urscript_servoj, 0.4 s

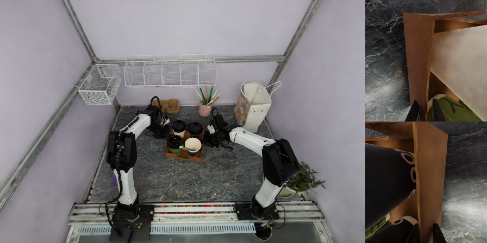R joints 26 101 70 -32 -22 42, 345 -64 91, 21 52 -83, -14 -83 -55, 15. L joints -11 115 91 -58 32 -4, 386 137 94, 1 -55 -84, -16 -83 54, 14. Camera -117 50 866, 63 1 -77, -1 -100 -2
servoj([0.4595, 1.7712, 1.2233, -0.5638, -0.3814, 0.7404]) # right
rq_move(212) # right
servoj([-0.1989, 2.0002, 1.5826, -1.0099, 0.5498, -0.0723]) # left
rq_move(215) # left

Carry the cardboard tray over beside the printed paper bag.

servoj([0.1759, 1.6488, 1.1030, -0.6728, -0.4917, 0.4905]) # right
rq_move(226) # right
servoj([-0.4113, 2.1355, 1.7939, -0.9639, 0.5461, -0.2900]) # left
rq_move(225) # left
